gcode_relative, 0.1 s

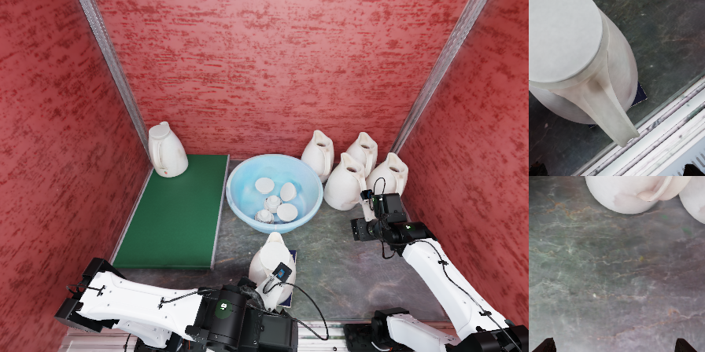R 289 -292 168, 58 -7 -81, 10 -98 16, 67. L 47 38 234, 51 -32 -79, -62 -78 -9, 80. Camera -125 66 867, 67 -3 -74, -2 -100 3

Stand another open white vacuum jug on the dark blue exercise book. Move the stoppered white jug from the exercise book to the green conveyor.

T1 G91 G1 X12.2 Y-7.2 Z2.1 A0.5 B-0.1 C0.3 S68.3
T2 G91 G1 X-1.4 Y-0.9 Z-3.6 A-1.2 B0.2 C2.2 S68.4
